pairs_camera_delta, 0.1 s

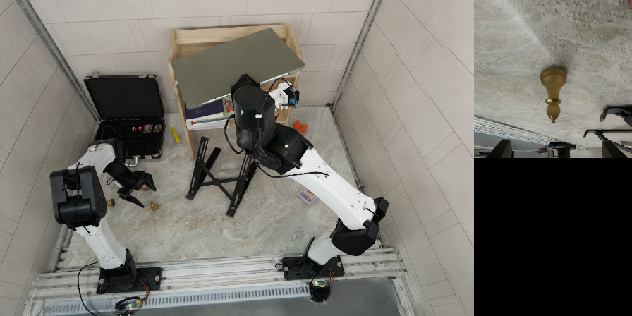R 22 -187 644, -3 -81 59, -15 -58 -80, 15. L -329 142 967, 45 67 58, 45 -74 50, 66. Camera 956, 0 -56 -83

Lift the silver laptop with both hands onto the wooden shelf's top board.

R: position x=+6 y=-14 z=-9 rotation rx=+4.1 ry=-5.1 rz=+8.1 grip=-15 | L: grip=-1
